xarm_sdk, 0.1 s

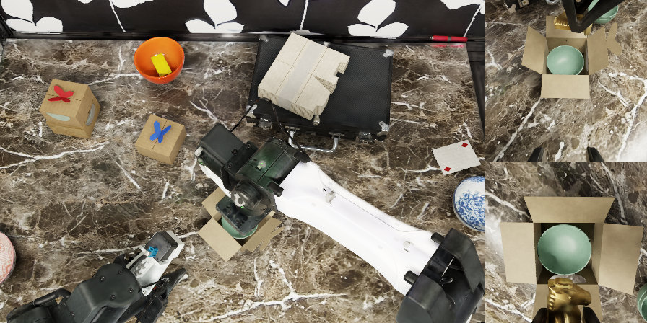R 260 8 140, 12 13 -98, 72 -70 0, 23. L 155 128 158, 55 -52 -65, -69 -72 0, 30. Camera -1 -3 939, 40 2 -92, 1 -100 -2
right.set_servo_cartesian([259.9, 8.1, 139.7, -179.8, -10.1, 45.7])
right.set_gripper_position(212)
left.set_servo_cartesian([154.9, 128.0, 158.1, -179.7, -49.5, -43.8])
left.set_gripper_position(276)

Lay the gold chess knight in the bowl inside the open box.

right.set_servo_cartesian([260.8, 9.1, 132.2, -179.7, -10.3, 45.4])
right.set_gripper_position(164)
left.set_servo_cartesian([154.9, 128.1, 157.9, -179.7, -49.4, -43.8])
left.set_gripper_position(279)
